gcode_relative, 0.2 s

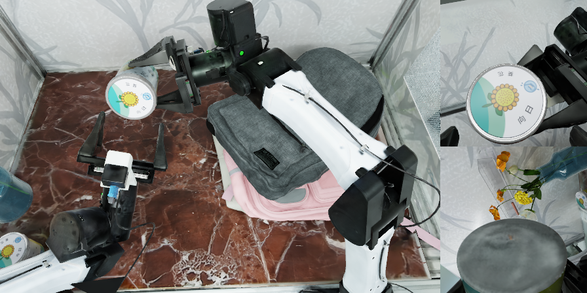R 353 101 377, -15 98 -15, -41 -19 -89, 76. L 280 122 358, 84 -22 49, -9 -96 -27, 93. Camera -7 -26 789, 48 0 -87, -4 -100 -2

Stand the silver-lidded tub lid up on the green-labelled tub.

T1 G91 G1 X0.0 Y0.2 Z-0.8 A0.0 B0.0 C0.0 S71.4
T2 G91 G1 X0.0 Y-0.5 Z-0.4 A0.0 B0.0 C0.0 S92.9
